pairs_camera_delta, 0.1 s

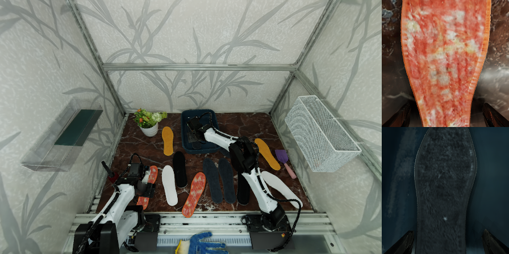R 37 65 1045, -8 13 99, 98 -16 10, 78. L -244 343 838, 2 47 88, 99 9 -7, 80. Camera 878, 0 -64 -77

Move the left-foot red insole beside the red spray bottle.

R: position x=+11 y=-16 z=-55 rotation rx=+1.2 ry=-0.8 rz=+0.6 grip=+1 | L: position x=-1 y=+0 z=+8 rotation rx=+0.7 ry=-0.5 rz=-0.5 grip=+1
